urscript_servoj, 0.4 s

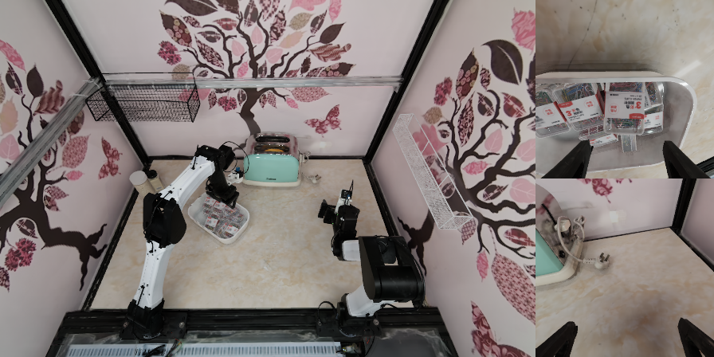R joints -1 89 22 46 6 8, 391 -327 111, 93 -12 -35, -16 -98 -8, 93. L joints -23 135 130 -88 7 12, 398 107 122, -8 -9 -99, -58 -81 12, 64. Camera -129 -60 899, 64 0 -77, -1 -100 -1
servoj([-0.0155, 1.5496, 0.3834, 0.8009, 0.1108, 0.1352]) # right
rq_move(0) # right
servoj([-0.3984, 2.3579, 2.2756, -1.5306, 0.1280, 0.2102]) # left
rq_move(81) # left

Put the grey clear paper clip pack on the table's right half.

servoj([-0.4192, 2.3196, 2.1569, -1.4312, 0.0885, 0.1956]) # left
rq_move(84) # left
